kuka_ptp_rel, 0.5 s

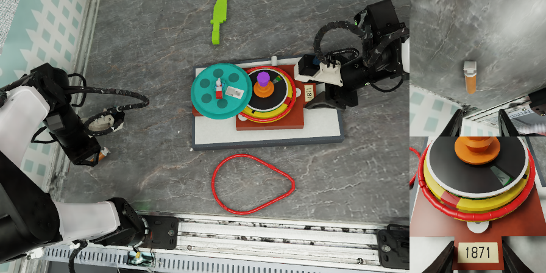R joints 17 109 62 -28 -44 -68, 318 -85 50, -3 71 -71, 100 3 -1, 50. L joints 24 83 50 -63 -14 71, 163 428 69, -21 17 -96, -71 -70 3, 38. Camera -1 3 712, 31 21 -93, 7 -98 -20

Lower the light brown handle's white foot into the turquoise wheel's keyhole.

R: GRIP(9.2)
L: PTP_REL {A1 0.20, A2 0.14, A3 0.18, A4 -0.14, A5 0.08, A6 0.13}
L: GRIP(37.5)
